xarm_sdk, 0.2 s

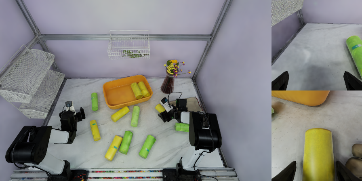R 388 -259 25, 55 42 -72, 60 -80 0, 71. L 375 346 87, 89 28 -36, 27 -96 -10, 94. Camera -114 -58 883, 63 -1 -77, -1 -100 0
right.set_servo_cartesian([387.5, -259.2, 25.1, -179.8, -43.7, 36.7])
right.set_gripper_position(636)
left.set_servo_cartesian([375.0, 346.3, 87.2, -165.1, -68.0, 1.6])
left.set_gripper_position(850)

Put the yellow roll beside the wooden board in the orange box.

right.set_servo_cartesian([389.0, -260.9, 23.7, -180.2, -43.5, 36.8])
right.set_gripper_position(643)
left.set_servo_cartesian([375.0, 346.3, 87.3, -165.1, -68.0, 1.6])
